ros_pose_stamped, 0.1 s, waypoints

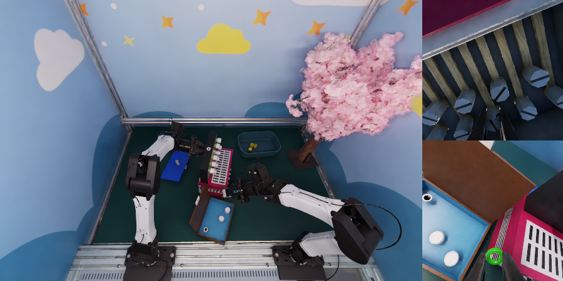R 224 -18 125, 15 79 -60, 91 13 40, 20. L 406 67 199, -11 -98 -15, 93 -16 35, 17. Camera -131 65 903, 65 -1 -76, -1 -100 1
right_pose: {position: {x: 0.2244, y: -0.0178, z: 0.1249}, orientation: {x: -0.518, y: -0.727, z: -0.408, w: 0.190}}
right_gripper: {position: 0.0200}
left_pose: {position: {x: 0.4058, y: 0.0669, z: 0.1990}, orientation: {x: 0.645, y: 0.397, z: -0.402, w: 0.515}}
left_gripper: {position: 0.0166}

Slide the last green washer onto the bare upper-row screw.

right_pose: {position: {x: 0.2744, y: -0.0182, z: 0.1549}, orientation: {x: -0.461, y: -0.663, z: -0.543, w: 0.229}}
right_gripper: {position: 0.0133}
left_pose: {position: {x: 0.4059, y: 0.0672, z: 0.1994}, orientation: {x: 0.648, y: 0.395, z: -0.400, w: 0.514}}
left_gripper: {position: 0.0096}
